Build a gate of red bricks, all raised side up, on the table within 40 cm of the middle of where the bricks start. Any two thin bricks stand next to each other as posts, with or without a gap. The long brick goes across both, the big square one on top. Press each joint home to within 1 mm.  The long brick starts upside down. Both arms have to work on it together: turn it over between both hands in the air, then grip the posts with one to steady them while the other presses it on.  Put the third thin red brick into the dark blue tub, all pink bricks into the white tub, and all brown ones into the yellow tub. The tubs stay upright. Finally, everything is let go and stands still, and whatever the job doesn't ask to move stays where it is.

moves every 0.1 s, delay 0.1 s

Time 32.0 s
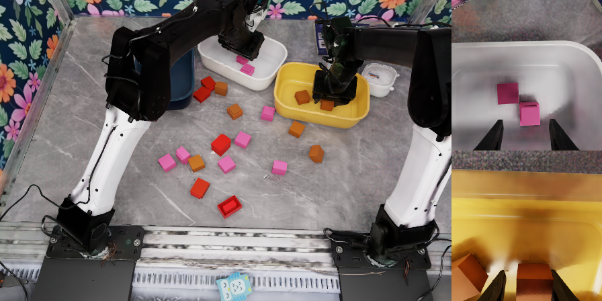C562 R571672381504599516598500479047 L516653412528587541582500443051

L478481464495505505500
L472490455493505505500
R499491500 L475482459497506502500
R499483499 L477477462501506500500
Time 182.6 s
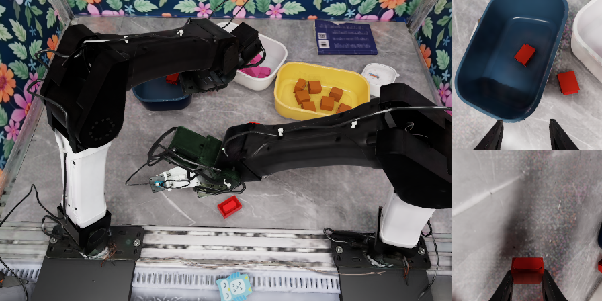C562 R484663325467587536477456587031 L481648379458574552589521541051

R472477514495518536490 L523499512528489509500
R473476514495517537490 L522502511528492508500
R473474514494517538490 L522504511529494507500
R473473514494516538490 L517510514527496505500
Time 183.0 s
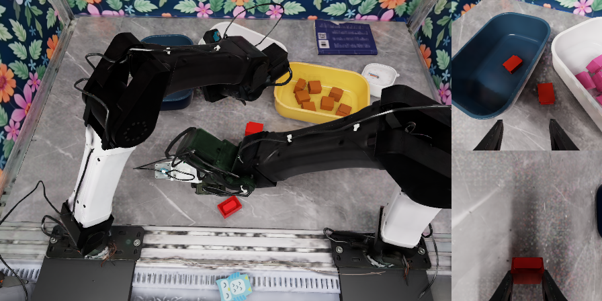C562 R482665328454580539501457590031 L490650382451558565584512553051

R473471515494515539490 L514514517526497504500
R473470515493515539490 L504518518519498503500
R474471515493514539490 L496523516512499505500
R475473514493513539490 L494518510506499506500
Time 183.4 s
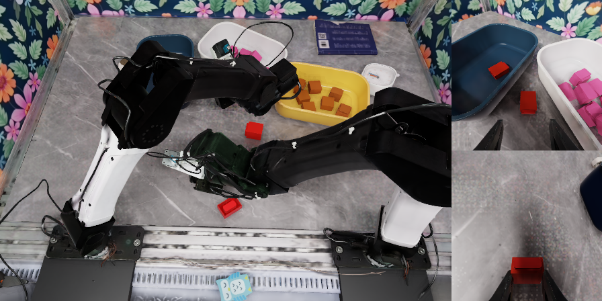C562 R480665330441569542525465590031 L495654386450545574583499556051

R477477513492512539490 L496512507503500506500
R480481512492511537490 L495507503502500507500
R482480511492510536490 L495506501501500508500
R481478511493508534490 L494507499500500509500
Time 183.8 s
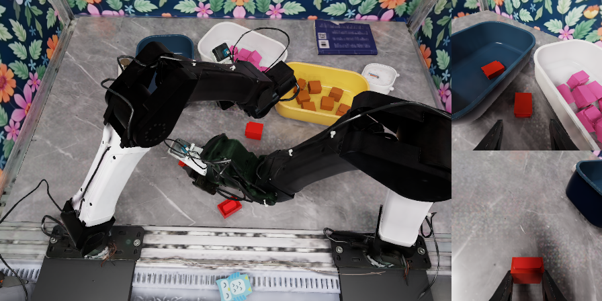C562 R477666333429553546544482588031 L495656388451542576583495556051

R482479512494507532490 L494507498499500509500
R484483511497505525490 L494507498499500507500
R487487509499503519490 L496506498499500505500
R489488507500502515490 L497503498499500503500
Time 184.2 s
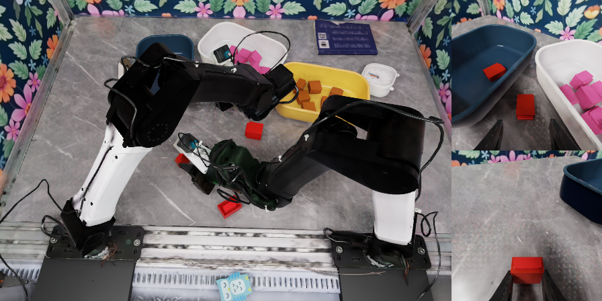C562 R475667335424543548551494586031 L494657388449539576583500556051

R491489506500501512490
R492491505500501511490
R493494504500501509490
R493497504500501508490
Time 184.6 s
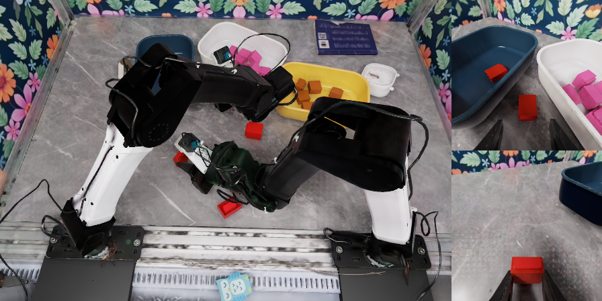C562 R474667336422539549552496586031 L494657388448538577583500556051

R494500504500501507490
R495500503500501506490
R496500503499500505490
R497500503499500504490
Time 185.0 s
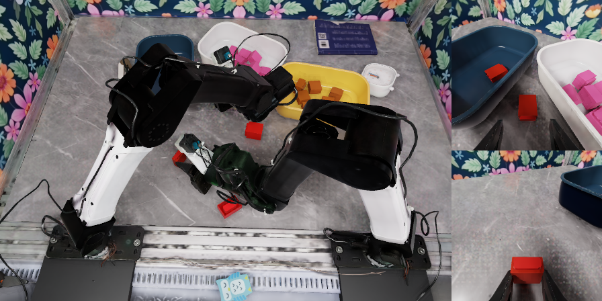C562 R473667336421536549552497585031 L494657388448538576583500556051

R497500502499500503490
R497500502499501503490
R497500502499501503528
R497500502499501503528
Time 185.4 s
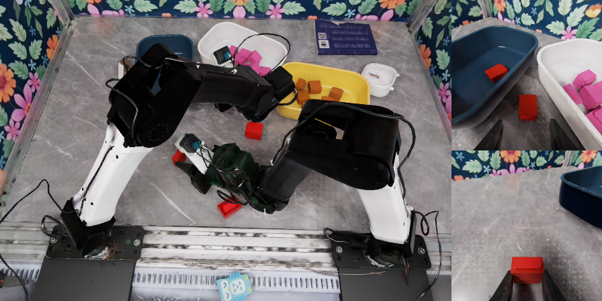C562 R473668336420535549552497586035 L494657388448539576583500556051

R497498502499501503518
R496491503500500504500
R495488503501500504500
R496489502501500504500
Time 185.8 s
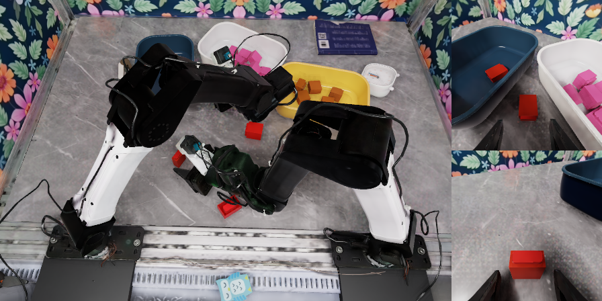C562 R473670337421537549552499585057 L494657388448539576583501556051

R497491500501500503500
R498493500
R499494500
R499495500
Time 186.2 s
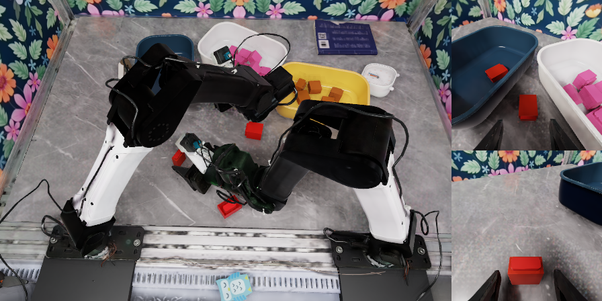C562 R473669337420535549553499585057 L494657388448539576583501556051

R499496500
R499496499
R499496499
R499496500
R500497500
R500498500
hold
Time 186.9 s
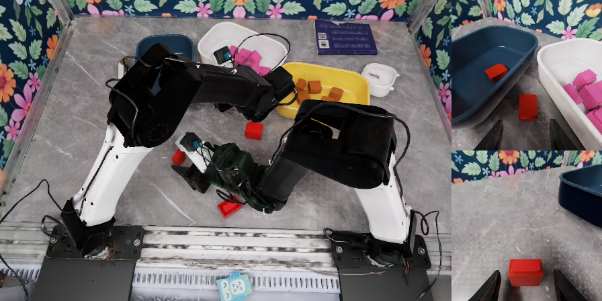C562 R473668337420534550553499585057 L494658388448539576583501556051

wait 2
R510495494 L497509505
R520490489 L493518510
R529488483497500498500 L490526515
R530489480494501496500 L489530518
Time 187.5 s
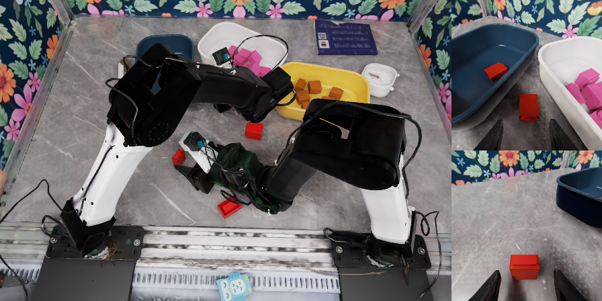C562 R477664335420533550553500585057 L492661389448539576583501556051

R526495476488502492510 L491526518
R525504473482503486510 L495521516
R527513472478505481506 L497516515
R532522472476507477500 L498515514
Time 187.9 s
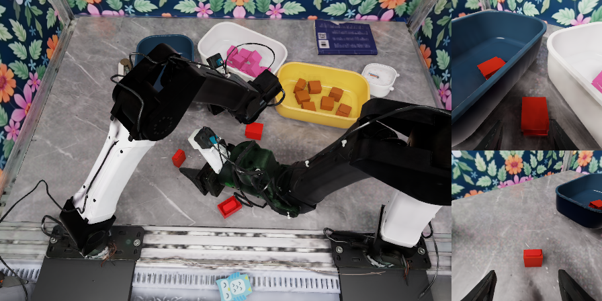C562 R481653328419538545552509585067 L489669394447539575582502557051

R535527472476509473500 L498511510
R536526472476510472500 L500507507
R538522472478511471500 L501503504
R541521472480513470500 L501502503
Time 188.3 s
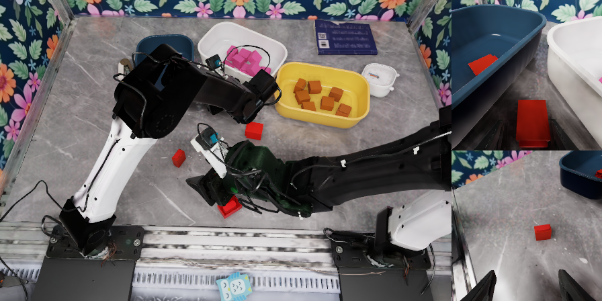C562 R487651319429558539558519579067 L488671396448539576583501556051

R544520471482514469500 L501502502
R547519471484515468500 L500502502
R550515472487517468500 L500502502
R552511473490518468500 L499502501
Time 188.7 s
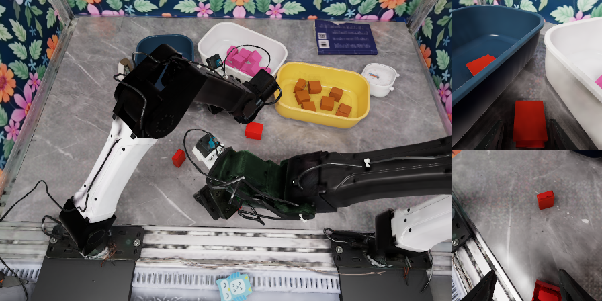C562 R493651308446578532569520569067 L489671396448539576583501556051

R549515478494518469500 L499502500500500500468
R547521484497517470500 L499501500500499500468
R538533498500513475500 L500500500500499500483
R529540507501509480500 L500500500500500500488
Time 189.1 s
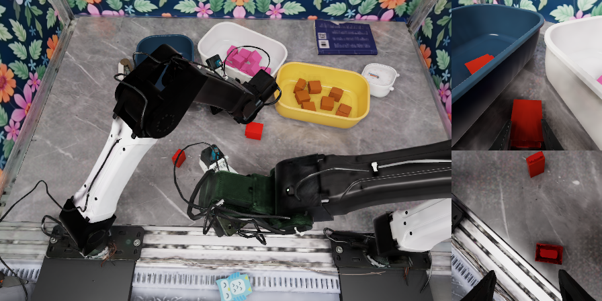C562 R500652300465589530580511559067 L488671396448539576583501556032

R521530510503506486500 L500500500500500500488
R518522507503504489500 L500500500500500500488
R516516507503503491500 L500490500
R515515507504503491500 L499479500
